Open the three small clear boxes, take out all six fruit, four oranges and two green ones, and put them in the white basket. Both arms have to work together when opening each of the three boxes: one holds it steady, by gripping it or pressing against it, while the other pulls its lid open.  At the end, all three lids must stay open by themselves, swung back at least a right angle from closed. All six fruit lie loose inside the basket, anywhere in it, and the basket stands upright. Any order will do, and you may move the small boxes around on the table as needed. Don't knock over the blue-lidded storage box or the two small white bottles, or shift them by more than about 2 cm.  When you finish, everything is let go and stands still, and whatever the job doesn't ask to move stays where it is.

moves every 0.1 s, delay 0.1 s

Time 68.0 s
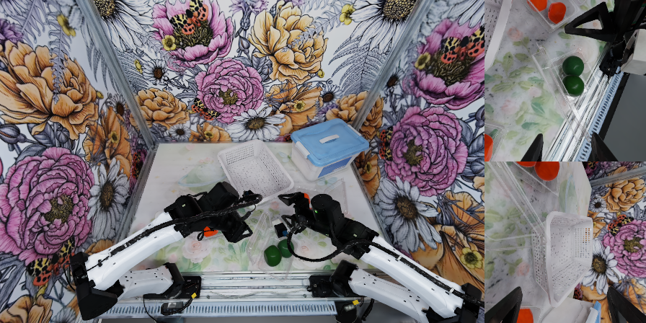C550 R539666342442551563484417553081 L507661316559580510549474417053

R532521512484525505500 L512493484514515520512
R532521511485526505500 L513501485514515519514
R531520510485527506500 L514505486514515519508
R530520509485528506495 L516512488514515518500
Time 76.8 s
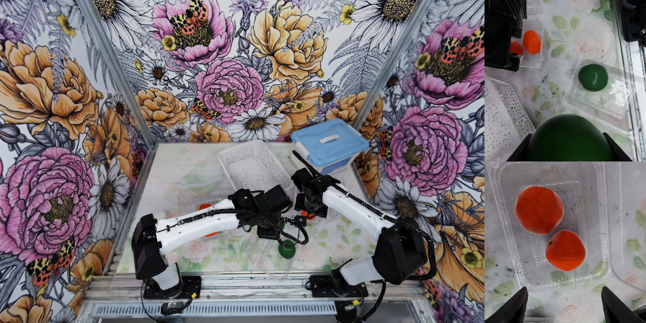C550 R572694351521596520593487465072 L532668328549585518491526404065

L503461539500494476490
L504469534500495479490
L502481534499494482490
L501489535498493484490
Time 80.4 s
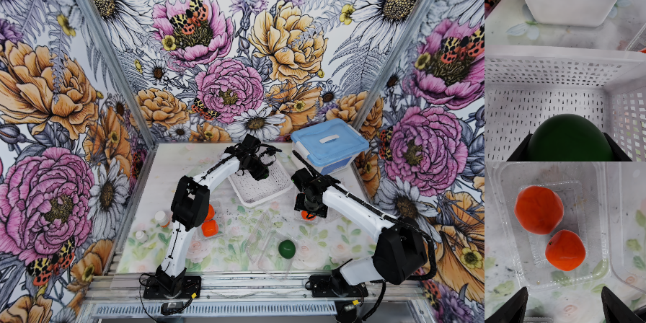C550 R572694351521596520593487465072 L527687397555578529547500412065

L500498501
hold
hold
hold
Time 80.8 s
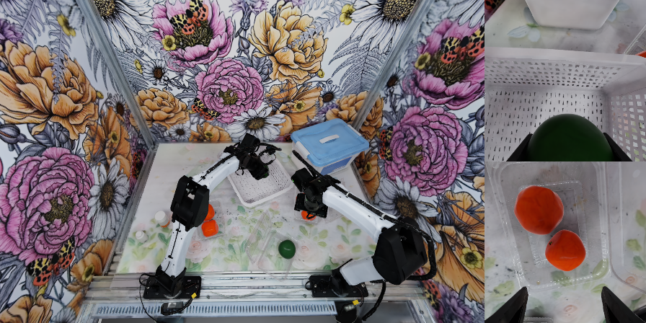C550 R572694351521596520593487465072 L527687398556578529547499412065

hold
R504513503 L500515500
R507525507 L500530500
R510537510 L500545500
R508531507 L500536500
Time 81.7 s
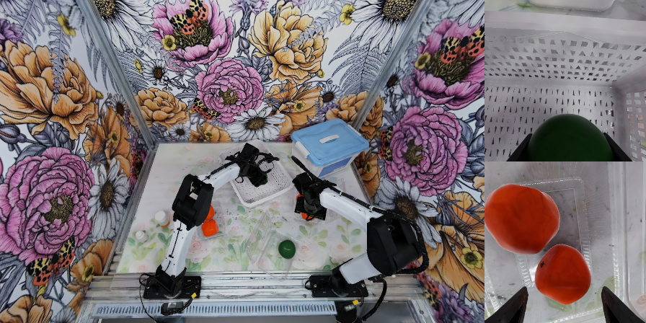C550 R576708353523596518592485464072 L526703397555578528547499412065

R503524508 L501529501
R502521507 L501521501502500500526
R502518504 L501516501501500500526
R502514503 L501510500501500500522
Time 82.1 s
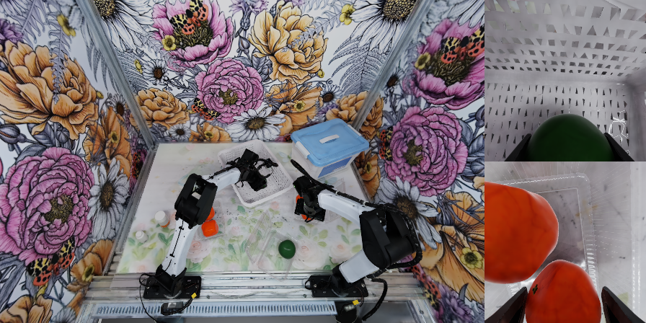C550 R577713356522596520592486464072 L527709398556578529547499412089

R502511501 L500507499
R502510500500500501460 L499501498
R502510498499500501460 L498496497
R502510497499500501468 L498481497
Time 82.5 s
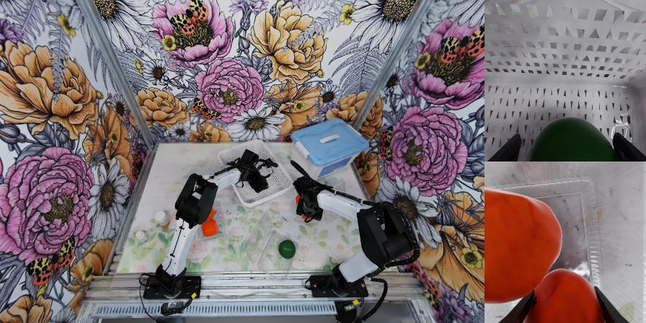C550 R577714357522595521592487464054 L527709398556577530547500412089

R502509497499500501468 L498466497
R502508496499500500468 L499458498
R502508496 L499449498
R502507496 L498444496
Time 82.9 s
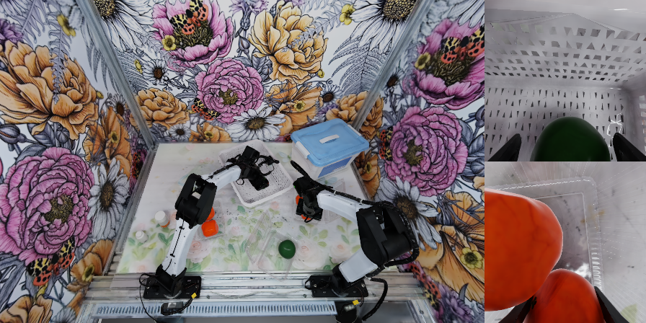C550 R577715357521595521592487464054 L527704399555578528547499412089

R502507496 L497437495
R502506496 L497448494
R502505488 L484461483499493501500
R503504479 L472475472496486503500
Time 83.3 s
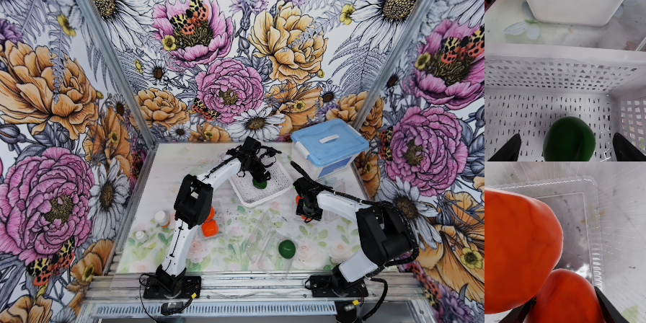C550 R577715357521595522592488464054 L528691399556577530548499412089

R503504478 L472484474496486503500
R503504471496500499490 L469484475497482504500
R503503466495500499490 L467485476498479504500
R503503467494500499490 L472488480499482504500
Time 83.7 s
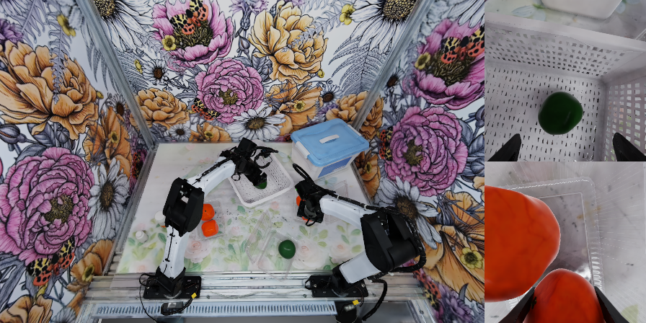C550 R577715354520595526593490464054 L518689391548582532561494421090

R503503464494501499490 L470486481500480504493
R502502462494501499490 L468486480500478504493
R502502466494501499490 L473491481499482504495
R503501464494501499490 L471491479499480505500
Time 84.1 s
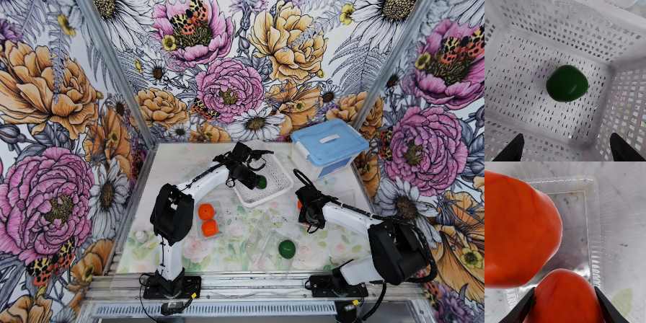C550 R577715347520595526593490465054 L509687385539584537575494434084

R503500464494502499490 L468492477498478505500
R502502471495501499490 L460497469496475507493
R503503481495501499490 L457497467495473507493
R503489490496502499490 L457497468496472508493
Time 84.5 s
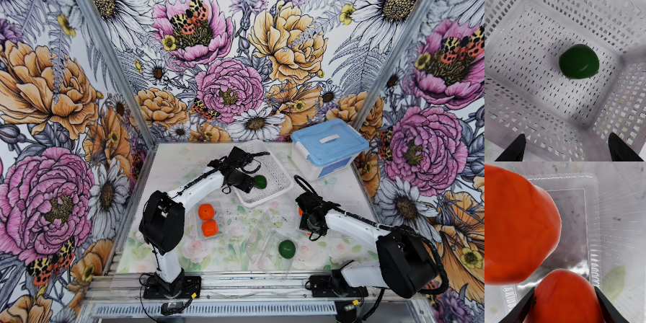C550 R578715341520595524593489465054 L501686378529587540587494451077

R502474491496501499490 L456500468495471508500
R501459492497501499490 L460503471495474508500
R499448496 L463504474495477508500
R500444497 L466504476496479508500
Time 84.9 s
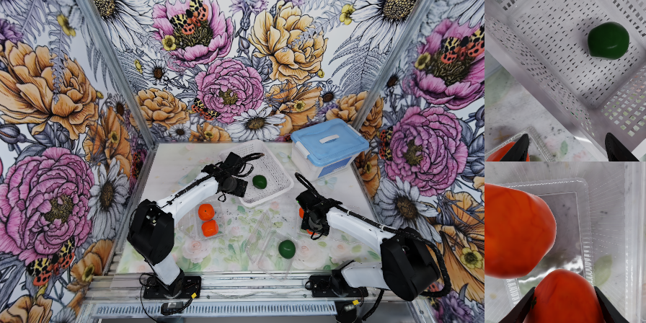C550 R578707340521595521593487465054 L492687371515590540596495474074

R501458494 L473502480498484507500
R493468501496500501490 L473502479498485507500
R484474509494499502490 L472502478498484507500
R474474519493498503490 L470503476497482508500
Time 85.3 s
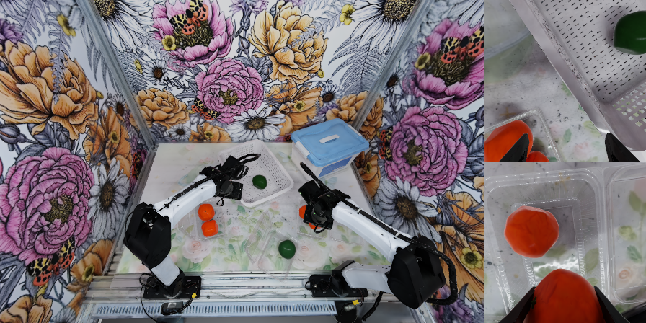C550 R576697342521596519593487465054 L486688366507592537599497489074

R469474523494497505490 L469503475496481508500
R468475522494496505490 L468504475496481508500
R469475520494496505490 L467505474496481509500
R469476520494494505490 L467505474496481509500
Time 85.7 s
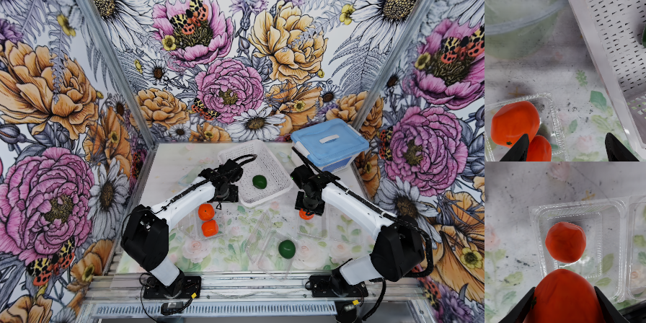C550 R567690353515598516594490467054 L481690361498595533600500506074

R468477520494493505490 L468505474496481509500
R468478519494492505490 L468505474496482509500
R468479520496491505490 L468505474496482509500
R468481520497490505490 L468505474496481509500
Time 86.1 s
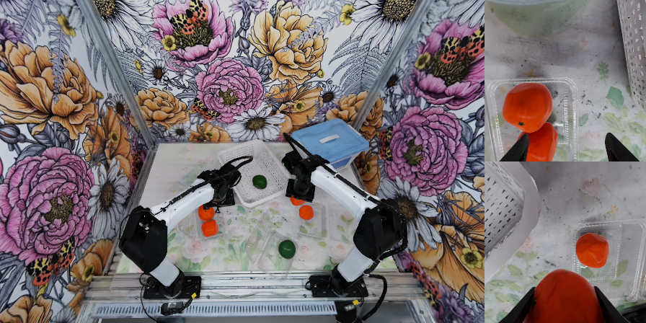C550 R557685363510599513596494472054 L475693356490596526597504523074

R468482520497490505490 L468505474496481509500
R467486523500488505490 L474503479497486509500
R466489524502487505490 L478500484498492508500
R467491524503487505490 L482497489500496507500
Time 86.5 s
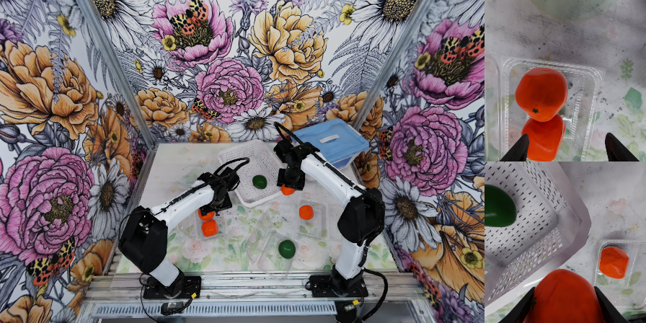C550 R547682372504599514598499481054 L472694352485597521593507537074

R466492527505487506490 L484497490500498507500
R466494530508487506490 L484497491500499507500
R466496531510487507490 L484497491500499507500
R464497535512487507490 L486497492500500506500
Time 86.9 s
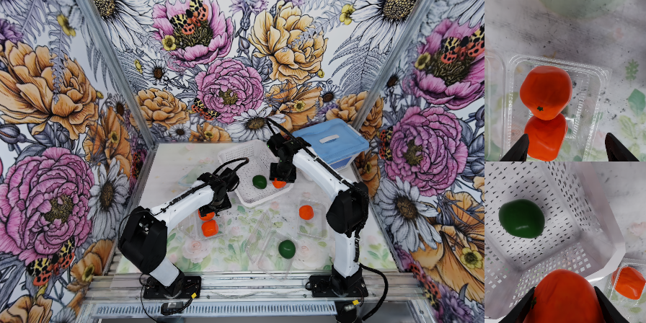C550 R539683381498598518600504492054 L470694351482596520592509538074

R462497539514487508490 L491498495500500504500
R461496541515487509490 L495499497
R460496541516488509490
R459495542517489509490
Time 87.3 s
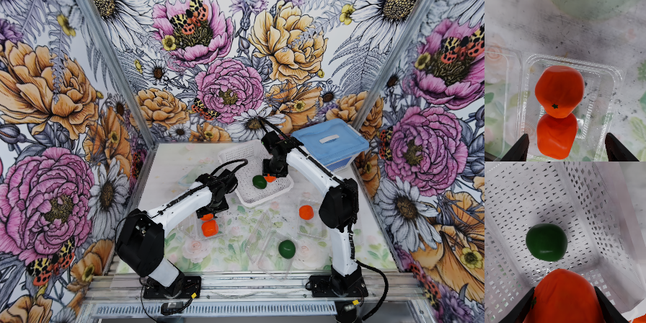C550 R531686392490596527600509503054 L468694349479596520592512538074

R459494542517489509490
R458494543517489510490
R459493544517490510490
R460492542517491510490
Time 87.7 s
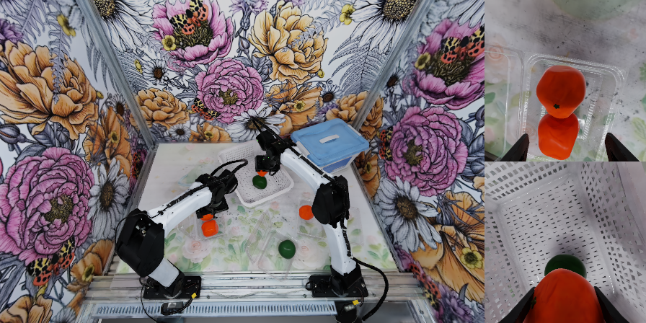C550 R523689403482591537598514512054 L468694349478596520591512538074

R467489532514493508490
R470487527513493507490
R472485524512494507490
R472486523512494507490
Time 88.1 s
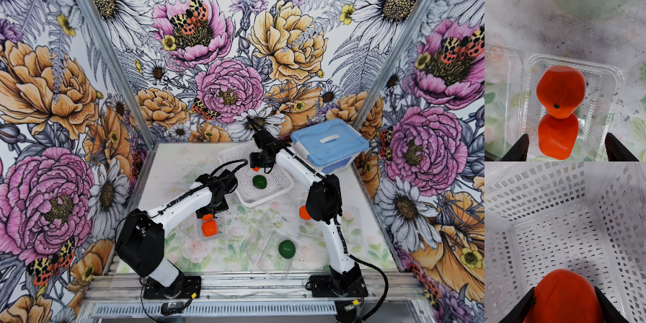C550 R517691412477587544597517518054 L468694349478596520591512538074

R474488520510495507490
R477489517509495506490
R478487515508496505490
R479486513508496505490
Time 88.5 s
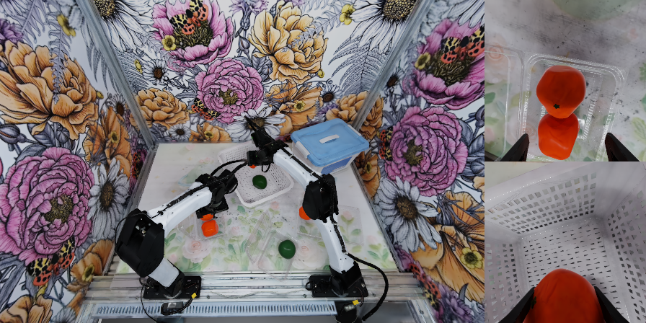C550 R514692416474584548596518521054 L468694349478596520592512538074

R480486512508496505490
R481487511507496505490
R480488511507496505490
R482487509506496505490
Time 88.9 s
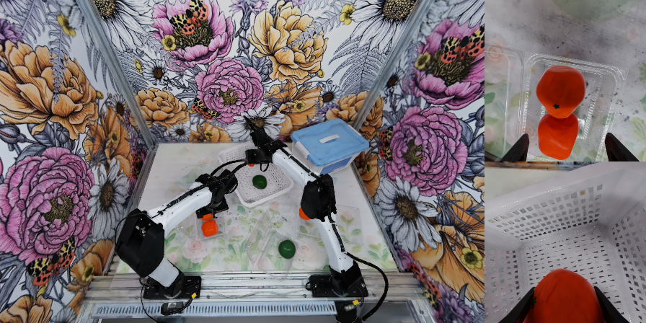C550 R512692419472582550595519523054 L468694350479596520592512538074

R484487506505497504490
R486486505505497504490
R486485504505497504490
R487487503505497503490
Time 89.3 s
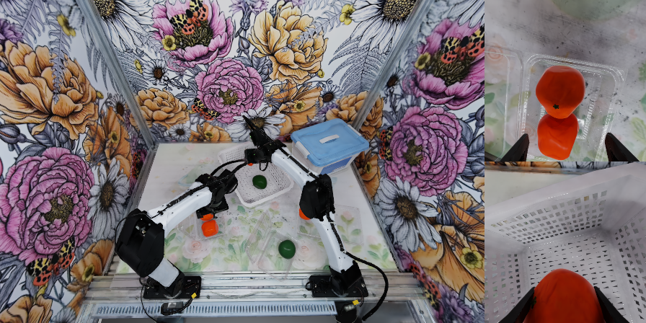C550 R511692420471581550595519524054 L468694350479596521592512538074

R487487503505498504490
R488488503504498503490
R492489502503499503490
R496492502
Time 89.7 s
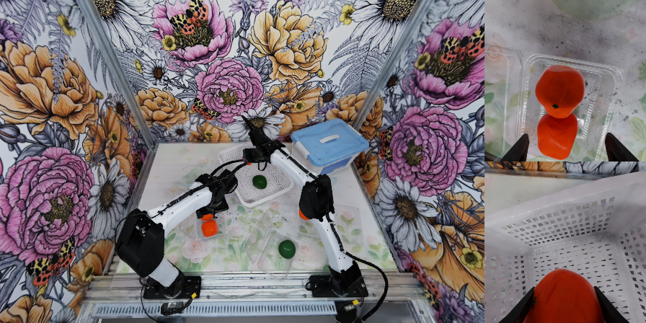C550 R508689420467579553594521527054 L468694350479596520592512538074

hold
hold
R502501500
R502501500
R502501500
R502501500
hold
R501501500
R501501499
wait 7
R501516500 L497505504497503502500
R501531499 L495510507494506504500
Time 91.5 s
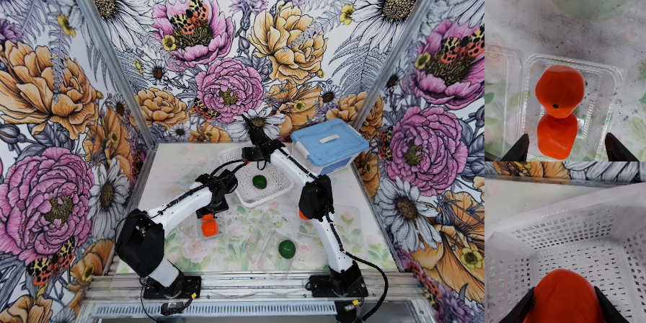C550 R507690420467578553594521527054 L468694350479596520592512538074

R501541500 L493514510490508506500
R498519503503500502490 L495513509492507505500
R494508509507500504490 L495513511490509505505
R492509512508499505490 L494513512489511506505
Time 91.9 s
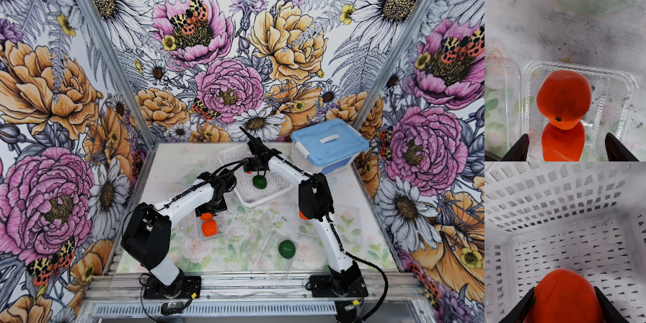C550 R509705418470582548595520526054 L465698351475596514593519531075

R495512509506500503490 L494513513489510505500
R496513507505500503490 L492524509492507504500
R495513508505500503490 L490532505495505502500
R496514506504500502526 L491534505497503501500
